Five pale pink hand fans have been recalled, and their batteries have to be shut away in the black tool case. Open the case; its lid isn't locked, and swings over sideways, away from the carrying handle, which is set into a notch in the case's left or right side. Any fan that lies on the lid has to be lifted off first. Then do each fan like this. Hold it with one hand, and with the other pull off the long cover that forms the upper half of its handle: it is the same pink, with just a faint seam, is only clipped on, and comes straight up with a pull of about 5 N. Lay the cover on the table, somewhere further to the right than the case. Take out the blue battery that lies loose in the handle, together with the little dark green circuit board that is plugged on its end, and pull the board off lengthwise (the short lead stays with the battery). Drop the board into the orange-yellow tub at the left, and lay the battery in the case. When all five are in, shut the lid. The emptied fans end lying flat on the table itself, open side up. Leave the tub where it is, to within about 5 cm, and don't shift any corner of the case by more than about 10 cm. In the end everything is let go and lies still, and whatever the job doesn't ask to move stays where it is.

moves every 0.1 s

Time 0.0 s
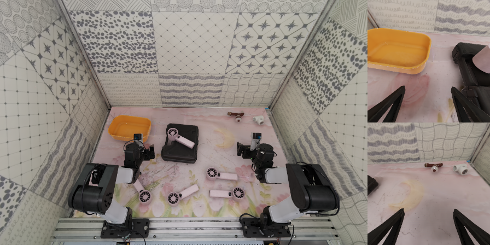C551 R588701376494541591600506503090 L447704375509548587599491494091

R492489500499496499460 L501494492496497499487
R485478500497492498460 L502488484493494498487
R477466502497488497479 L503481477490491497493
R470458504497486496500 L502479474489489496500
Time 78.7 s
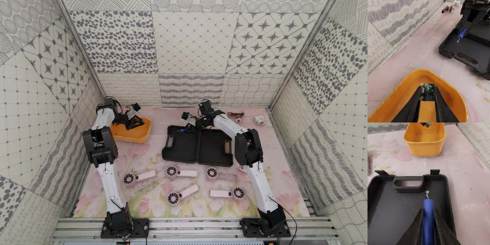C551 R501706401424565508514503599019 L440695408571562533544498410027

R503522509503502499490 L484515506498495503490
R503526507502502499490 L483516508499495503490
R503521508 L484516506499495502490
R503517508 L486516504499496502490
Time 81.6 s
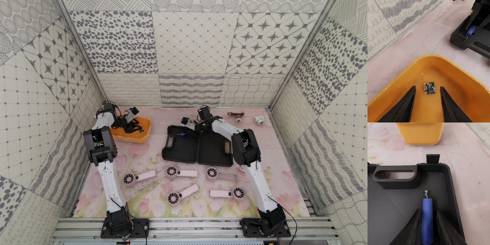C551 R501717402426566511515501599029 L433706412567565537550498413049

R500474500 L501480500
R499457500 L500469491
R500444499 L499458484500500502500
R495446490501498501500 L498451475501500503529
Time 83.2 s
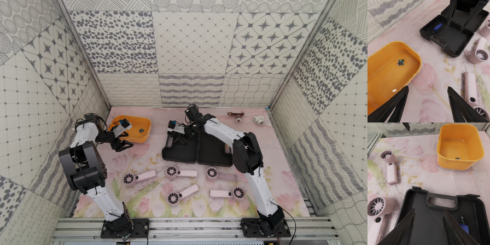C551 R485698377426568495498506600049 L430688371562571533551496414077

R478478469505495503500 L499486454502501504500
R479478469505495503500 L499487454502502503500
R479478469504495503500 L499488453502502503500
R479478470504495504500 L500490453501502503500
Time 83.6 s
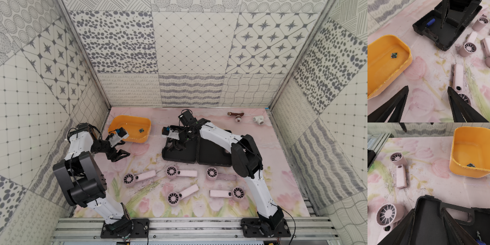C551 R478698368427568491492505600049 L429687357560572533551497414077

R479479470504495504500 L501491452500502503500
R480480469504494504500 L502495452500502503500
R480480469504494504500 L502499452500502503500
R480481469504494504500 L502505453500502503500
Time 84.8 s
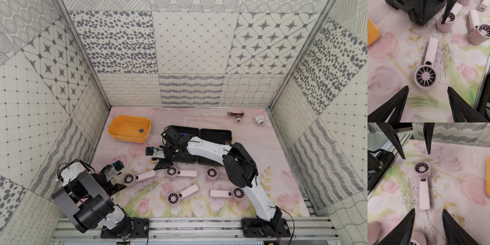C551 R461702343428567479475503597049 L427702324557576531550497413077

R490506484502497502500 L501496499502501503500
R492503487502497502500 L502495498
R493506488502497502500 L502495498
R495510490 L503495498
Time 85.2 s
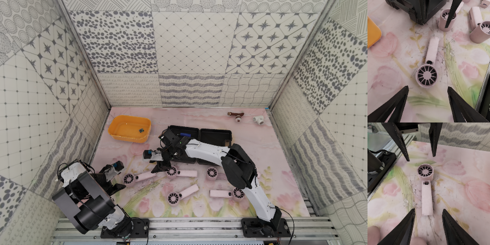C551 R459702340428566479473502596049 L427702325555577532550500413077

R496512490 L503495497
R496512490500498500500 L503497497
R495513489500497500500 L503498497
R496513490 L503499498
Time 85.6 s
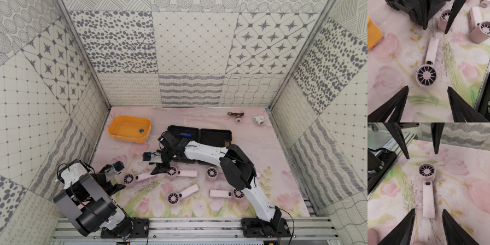C551 R458704339428566478472502596049 L427701324555577532550500413077

R495512489 L502500499
R496508491
R497506492
R499507494
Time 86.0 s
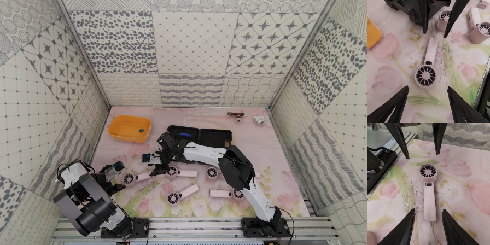C551 R457705338428565477471501596049 L427701324555577531550500413077

R500507494
R500506495
R500503496
hold
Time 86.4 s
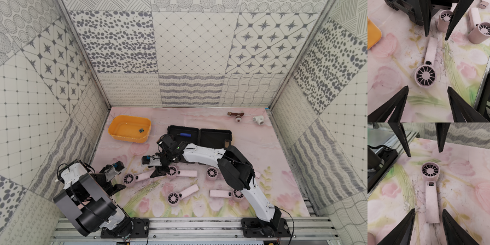C551 R457707336428566477470501595049 L427701324555577531550500413077

hold
hold
hold
R494505502500498500500 L505508506
R489510503500497500500 L509516511500498500500
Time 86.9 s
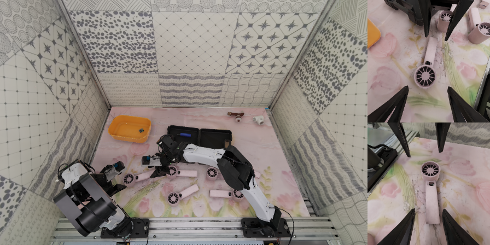C551 R456708336428566477470501595049 L429702324556577530549499413077

R489510503500497500500 L508515512
R490510500500496500500 L504516514502497500500
R492506498501496501500 L500515515503496501500
R490503499501497502500 L502517514503497500500
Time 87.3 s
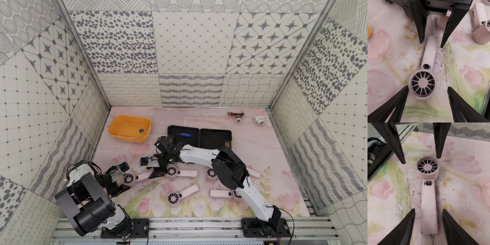C551 R454714337430567475469503595049 L431708325555578530550497414077

R491503499501497502500 L502515514503497500500
R491502500501497502500 L500512513503498500500
R492500500501498503500 L500510512503498500500
R493498500501498503500 L500508511504498499500
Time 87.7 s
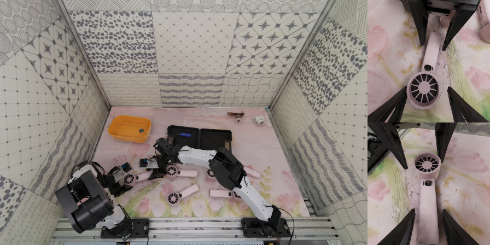C551 R453717337430567475469503595049 L432712327554578530551497414077

R494498499502498503500 L501508510503499499500
R494500499501498502500 L501508510503499499500
R495502499501498502500 L501507510503499499500
R496501499 L501504508504499499500
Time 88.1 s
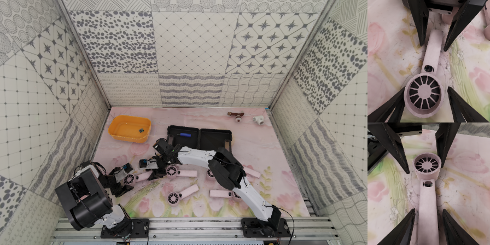C551 R452718337430567475468503595049 L433715327554578530552497414077

R496498500 L500501508504499499500
R496496500 L500500508503500499500
R496496500 L500499508503500499500
R496496500 L501499507503500498500
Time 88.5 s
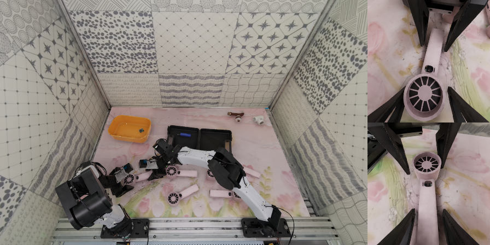C551 R452718337430567475468502595049 L433715328554578531552498414077

R497496500 L500498506503500499500
R497496499501498502466 L500498505502500499462
R498497499500498501466 L500498503501500500462
R498497499500499501482 L500499502501500500480
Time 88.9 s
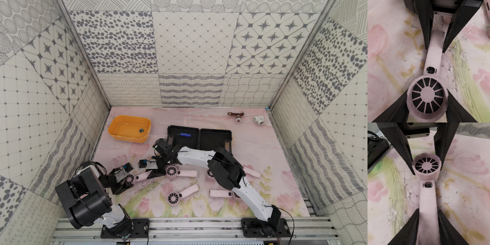C551 R452718337430566475467501594032 L433715329555577532552499415058

R498497499500499501485 L500499502501500500483
R499497499500500501485 L500499501500500500483
R499498499500500501485 L500499501500500500483
R499497499
R499498499
R499498499
R499498499
R499498499
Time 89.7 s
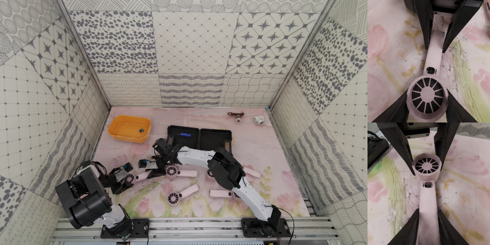C551 R452718337429566475467501594032 L433715329554577532552499415058

R499498499
R500499498
R500499499
R500499498
R500498498
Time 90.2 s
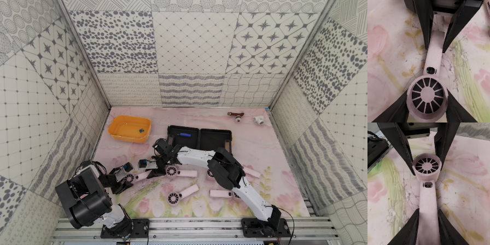C551 R451718337429566475467501594032 L432715329554577532552499414058

R500498498
R501496499 L496503498499500503490
R501495499 L491507496497501506490
R502491499 L487510495496501509490
R502488499 L483513493495501512490
R503484499 L484513493495501512490
R503480500 L484513494495501512490
R503476500 L484512494496501512490
R504473500 L484512494496501512490
R505468500 L484512494496501512490
R505464501 L484512495496501512490
R508453503 L484512495496501512490
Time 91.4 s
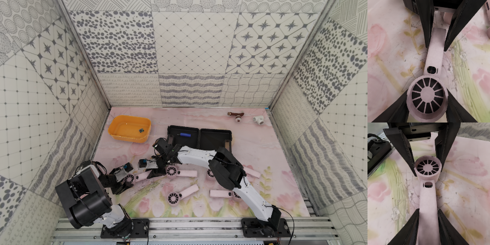C551 R452715336430566474467502594032 L433715329554578532552499414058

R511446505 L484511495496501511490
R518445510501502501490 L485511495496501511490
R526447513501505500490 L486511494496501511490
R538457516501507500490 L491507496497501507490
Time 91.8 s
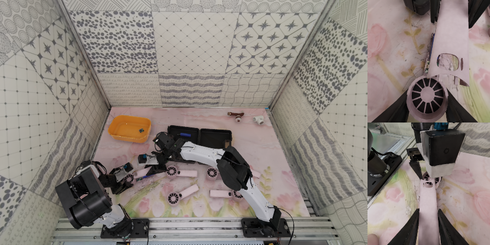C551 R455700335428564473466501594032 L432715329554578532552499414058

R548472518501508498490 L496503498499500503490
R553487519500509497490 L500500499500500500490
R551494520501509497490 L504496500501499497490
R549495519502508498490 L503497500
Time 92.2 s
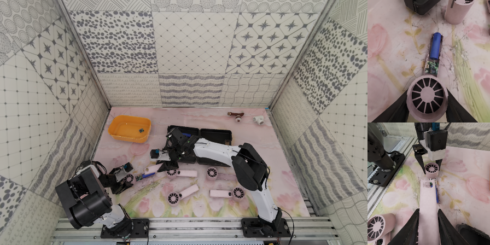C551 R470697337428565477473504596032 L432715329554578532552499415058

R548493518503507499490 L503497500
R547490518504507501490 L503497500
R548490518504507501490 L502497500
R547491518504507500490 L502497500
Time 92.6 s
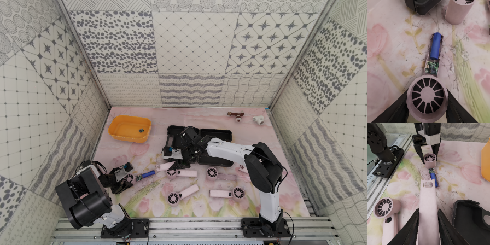C551 R484696340426565482480505598032 L432715329554578532552499415058

R547492517504507500490 L502497500
R548494516504507500490 L503497500
R549495514503507499490 L503497500
R549495514503506499490 L503498500
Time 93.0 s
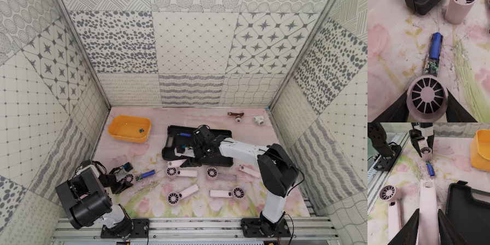C551 R497695343425564488487503599032 L432715329553578533552500415058

R549495514503506499490 L503498499
R550497512502506499490 L504498499
R551499509501506498490 L504498499
R551499507500506497490 L504498499
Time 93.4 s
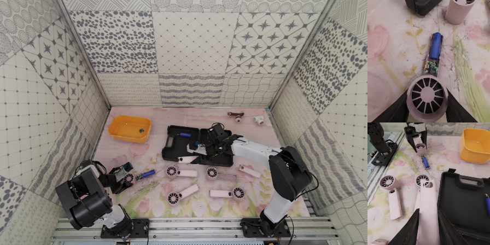C551 R511694348423564494494501600032 L432715330553578533552501415058

R551499506500506497490 L503499499
R552500505500505497490 L503499498
R552501504499505497490 L503500498
R552502503499505497490 L502500498
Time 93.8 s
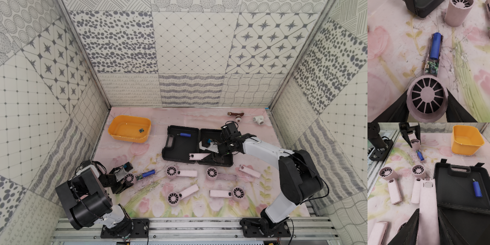C551 R525694351423563501501499600032 L433715329554577533552500415058

R552502501498505497490
R551501500498505497490
R551501499498504498490
R550501498497504498490
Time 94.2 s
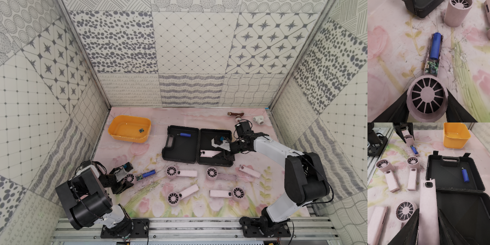C551 R540693355423563507508498600032 L433715329555577533552499415058

R550502496497504498490
R549501495496504498490
R548500496497504498490
R548499497497504498490
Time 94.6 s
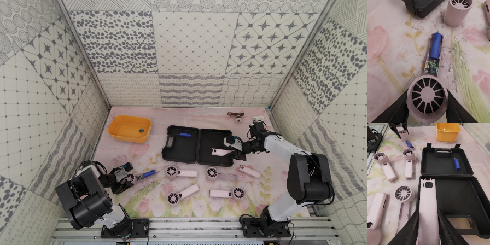C551 R554694357424564513514498599032 L433715329555577533552499415058

R547498498497503498490
R547499499496503499490
R547502498495503499490
R546503495494504500490
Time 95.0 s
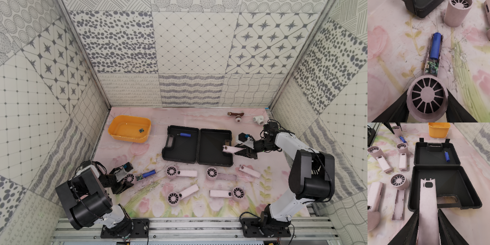C551 R569693360426564519520495598032 L433715329555577533552499415058

R545502494494504500490
R544502494493503501490
R544504495493503501490
R540514494493504501490
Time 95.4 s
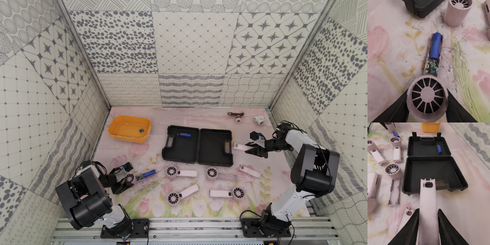C551 R583694363427564524526494596032 L433715329555577533552499415058

R536522491493504501490
R525532490493504502490
R517537490493504502490
R510530490494503501490
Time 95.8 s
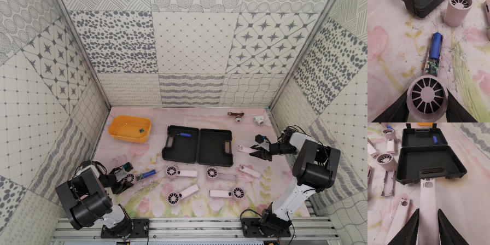C551 R590703363428564526530496595032 L433715329555577533552499415058

R506529491494503501490
R506526492495504501490
R506528491494504501490
R505526491493505502490
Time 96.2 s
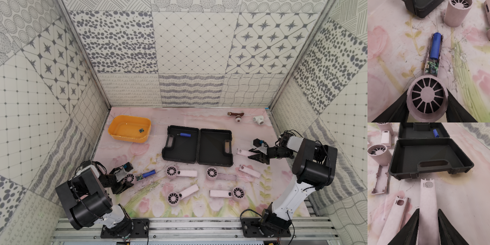C551 R591710363428564527531494595032 L433715329555577533552499415058

R506521492493504502490
R505518492493504502490
R505516491493503502490
R504516489492503502490
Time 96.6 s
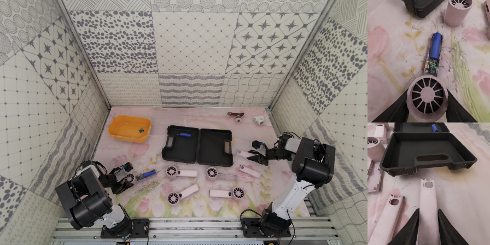C551 R591714364429564529532493594032 L433715329555577533552499415058

R504516488492503502490
R503516488492503502490
R503514488492503503490
R504511488491503503490
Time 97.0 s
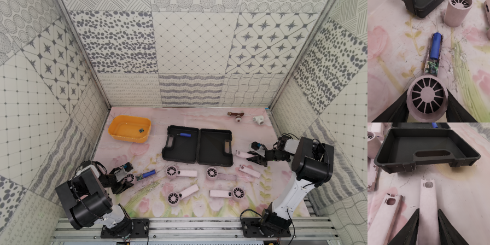C551 R591716364429564530532492594032 L433715329555577533552499415058

R503508488491502503490
R503507487491502503490
R503506488491502503490
R503506488491502503514
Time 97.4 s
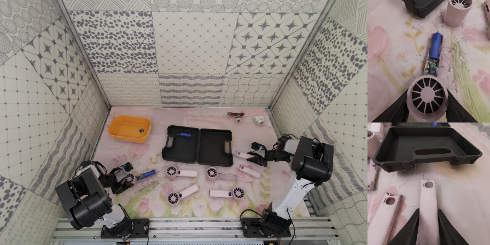C551 R591718363429564529533494594032 L433715329555577533552499415058

R502504488492502502513
R501501491494501501510
R500500494496500500500
R500500497
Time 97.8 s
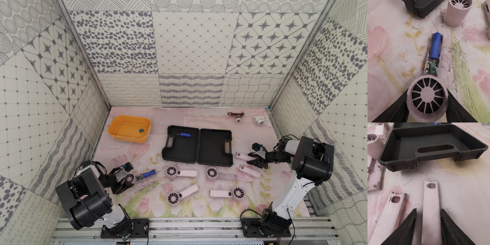C551 R591718361428564526534500594043 L433715329555577533552499415058

hold
R502501500
R502501500
hold
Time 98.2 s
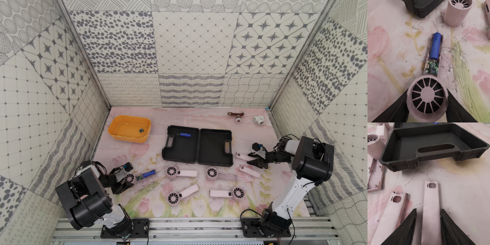C551 R592718360428565526534501594043 L433715329555577533552499415058

hold
hold
hold
hold
R500491501
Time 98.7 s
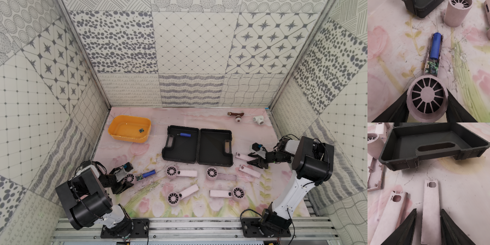C551 R592718360428565525534501594043 L433715329555577533552499415058

R500484501
R500472501
R500463500
R490456498502498500500
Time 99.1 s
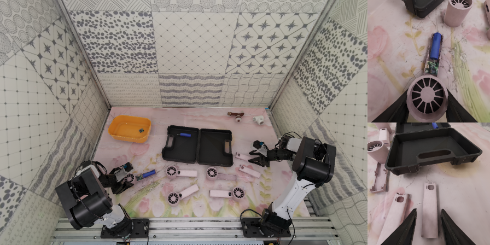C551 R592712361429565525534501594043 L433715329555577533552499415058

R480456495502497500500
R471459492500495501500
R465461492499494501500
R462466492499494501500
